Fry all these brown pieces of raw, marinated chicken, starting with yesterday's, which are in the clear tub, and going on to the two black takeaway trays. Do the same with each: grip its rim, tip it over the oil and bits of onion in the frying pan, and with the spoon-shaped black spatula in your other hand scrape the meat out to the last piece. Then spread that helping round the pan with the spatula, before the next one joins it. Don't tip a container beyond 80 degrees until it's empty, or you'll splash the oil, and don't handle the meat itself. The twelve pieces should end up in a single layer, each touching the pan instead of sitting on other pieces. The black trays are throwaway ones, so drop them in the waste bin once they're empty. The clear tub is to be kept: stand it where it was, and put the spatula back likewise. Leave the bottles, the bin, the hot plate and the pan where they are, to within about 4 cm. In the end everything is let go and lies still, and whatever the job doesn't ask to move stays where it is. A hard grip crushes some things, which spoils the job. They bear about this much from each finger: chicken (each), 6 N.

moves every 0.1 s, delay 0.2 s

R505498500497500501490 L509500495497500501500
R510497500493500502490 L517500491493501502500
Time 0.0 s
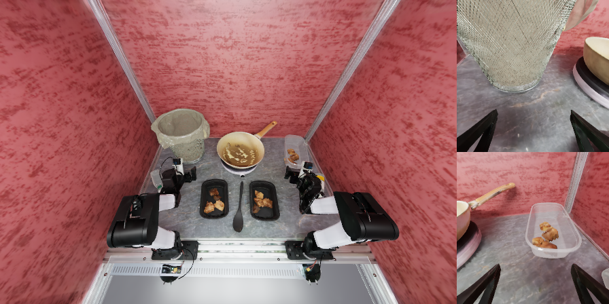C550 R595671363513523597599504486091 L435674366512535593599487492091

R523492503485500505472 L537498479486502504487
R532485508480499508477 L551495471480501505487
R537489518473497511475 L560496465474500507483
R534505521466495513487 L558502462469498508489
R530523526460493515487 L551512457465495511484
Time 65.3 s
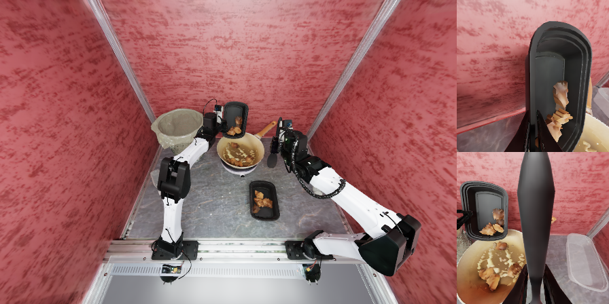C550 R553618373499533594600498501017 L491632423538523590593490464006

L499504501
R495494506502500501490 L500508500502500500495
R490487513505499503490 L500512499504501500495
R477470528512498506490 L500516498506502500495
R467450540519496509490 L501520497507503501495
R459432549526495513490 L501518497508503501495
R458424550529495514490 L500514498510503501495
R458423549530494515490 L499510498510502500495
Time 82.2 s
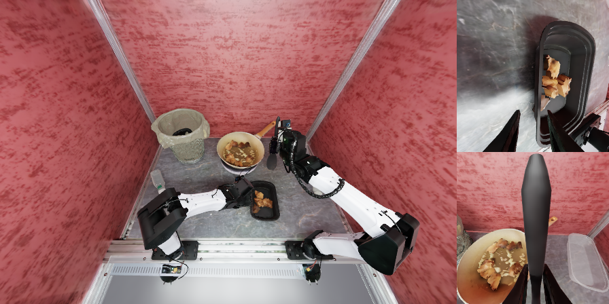C550 R552618373499533594600498502017 L522687319547585524588453497033

L515503507503502496500
L513502506502502496500
L512502505502502496500
L512503505502502497500
L512503504502502497500
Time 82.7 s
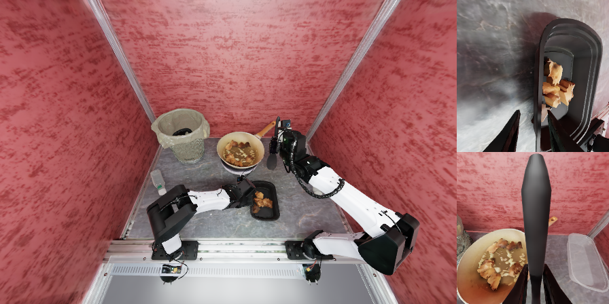C550 R552618373499533594600498502017 L525691321548584524587452496033

L512503504502502497500
L510501503502502497500
L508499502502502497500
L507497502502502497500
L506496502502502497500
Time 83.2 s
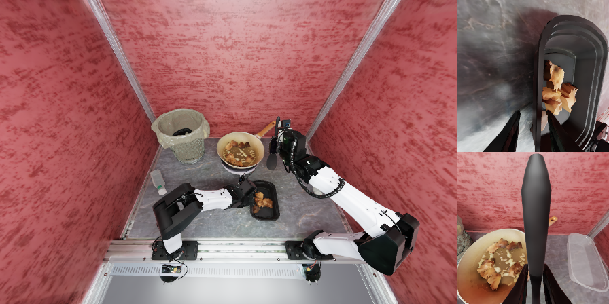C550 R552618373499533594600498502017 L527693322548584524587452496033

L506496501502502497500
L505497501502502497500
L505497501501501498500
L503499500
hold
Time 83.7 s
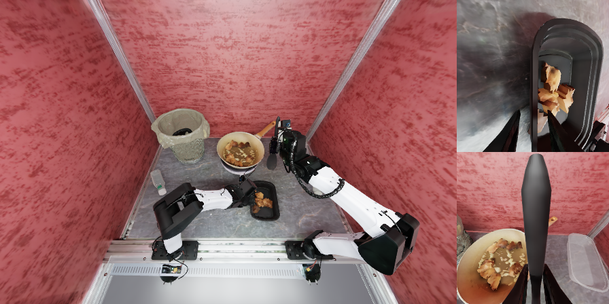C550 R552618373499533594600498502017 L528692323550583525586450495033

hold
hold
hold
hold
L499500500500500500467
L499500500500500500467
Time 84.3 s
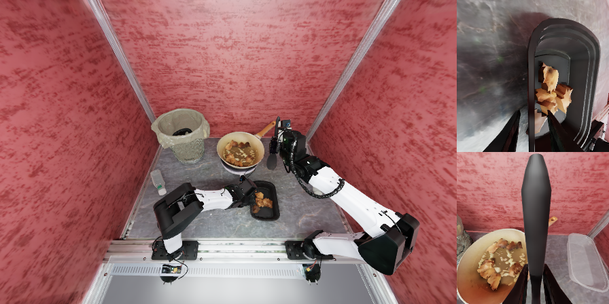C550 R552618373499533594600498502017 L528692323550583525586449494033

L499500500500500500487
L495503499500500502495
L495503499500500502495
L495503499500500502495
L492494496502500503495
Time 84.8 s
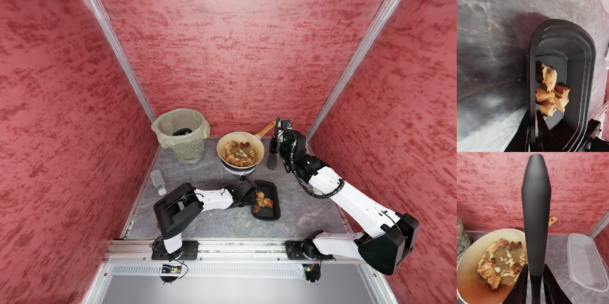C550 R552618373499533594600498502017 L529691323552582525585448494006

L489484492504501504495
L481461487510503507495
L474440483515504508495
L469424492516503506495
L469414505515502501495
L469414525512499498495
L469417540510497496495
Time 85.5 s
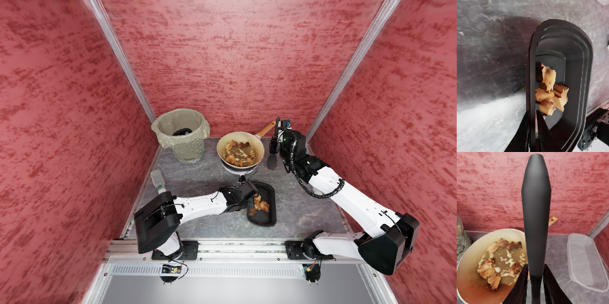C550 R552618373499533594600498502017 L520676316544584531590460482006

L471422553511497495495
L474427556512500496495
L483432559515504498495
L490434564517507499495
L497441571520509501495
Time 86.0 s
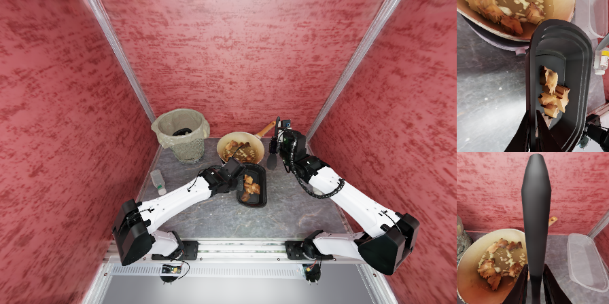C550 R552618373499533594600498502017 L506652335539582542592465483006

L499448575521509504495
L500452577523509503495
L500451579526508502495
L499453582529505499495
L500453586531504496495
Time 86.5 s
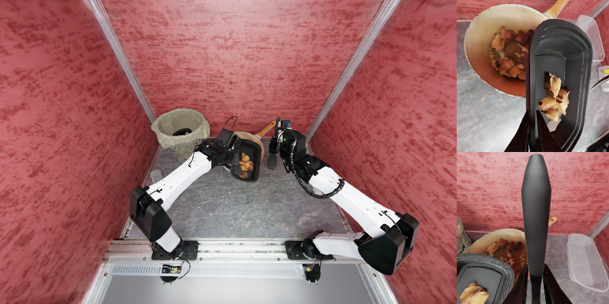C550 R552618373499533594600498502017 L502641364535577553593479470006

L502454592535502492495
L503453597539500489495
L500457600541497486495
L501454599543497484495
L503445588542497482495
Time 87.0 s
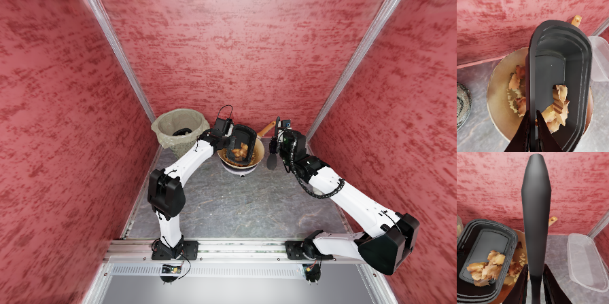C550 R552618373499533594600498502017 L499645393534565568593489464006

L504434578542498482495
L505425558538499483495
L506419544534500484495
L506420528529500485495
L505423519525501487495
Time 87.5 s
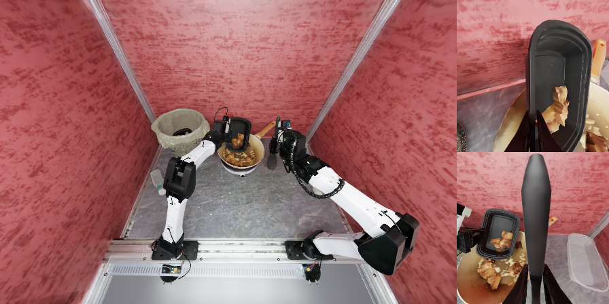C550 R552618373499533594600498502017 L497652417533547582594493466006

L503430513522501488495
L503435511520501489495
L502437511519501489495
L502437511519501489495
L502440510518501489495
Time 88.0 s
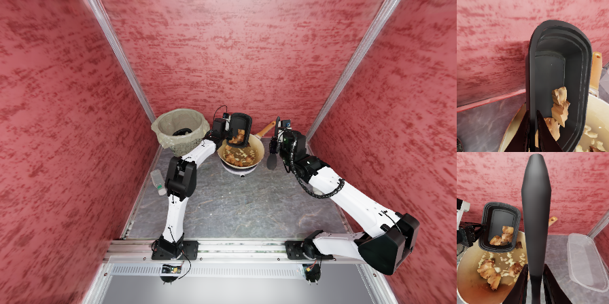C550 R552618373499533594600498502017 L498648420534541584594493465006

L501448508516500490495
L501460505513500492495
L501470502510500494495
L502475501507500496495
L501480500505500497495
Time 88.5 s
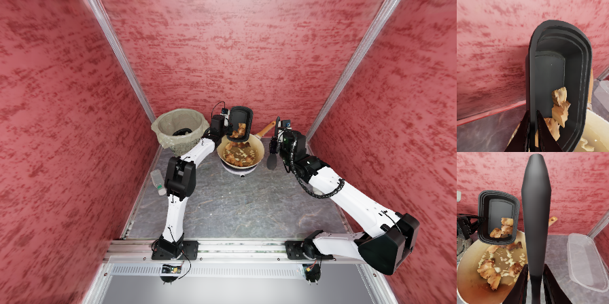C550 R552618373499533594600498502017 L499638423537529588593491464006

L500485499504500498495
L500489498
L499491498
L499495497
L499497498
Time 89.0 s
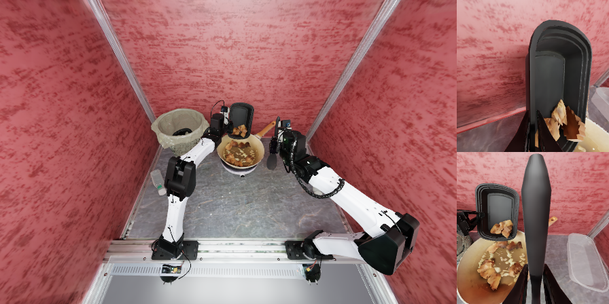C550 R552618373499533594600498502017 L499634424538524589592490463006

hold
L499503499
L500507500
L500508500
L500507500
